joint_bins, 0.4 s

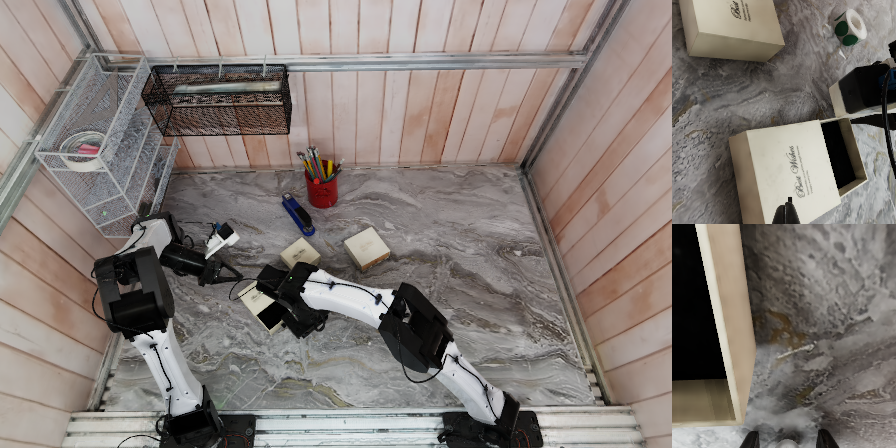R joints 60 136 113 -67 1 19, 230 90 14, 0 -1 -100, 65 -76 1, 31. L joints 17 122 87 -82 51 77, 335 268 83, -6 -81 -58, -72 -37 60, 0. Camera -105 7 968, 56 1 -83, -1 -100 -2

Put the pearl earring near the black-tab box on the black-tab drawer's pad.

128 127 126 130 129 128 73 128 128 128 128 128 128 0
